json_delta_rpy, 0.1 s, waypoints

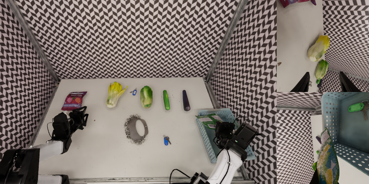R 263 -441 170, 84 -9 -53, -53 -1 -85, 10. L 377 257 120, 91 -30 -30, 30 -3 95, 54. Camera -109 -48 883, 64 0 -77, -1 -100 -1

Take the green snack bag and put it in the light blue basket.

{"right": {"position": {"x": 0.4, "y": -38.0, "z": -6.3}, "rotation": {"roll": -0.7, "pitch": 1.6, "yaw": -0.1}, "grip": 0.08}, "left": {"position": {"x": 12.0, "y": 34.2, "z": -16.6}, "rotation": {"roll": 1.3, "pitch": 0.6, "yaw": 0.3}, "grip": 0.58}}
